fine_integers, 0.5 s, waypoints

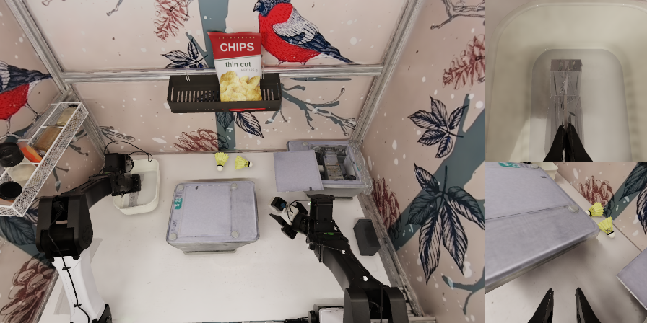R 322 -199 147, 63 63 -45, 78 -56 29, 20. L 525 348 52, 56 7 -83, 13 -99 0, 2. Camera -125 -85 900, 67 -1 -74, -3 -100 -1
32204,-19890,14651,-21078,-13248,-14923,2014,52496,34833,5201,-29624,-1907,-9123,244

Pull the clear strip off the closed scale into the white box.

33110,-18468,14602,-15401,-17394,-18280,1968,53962,35123,7041,-29086,-1958,-10303,0
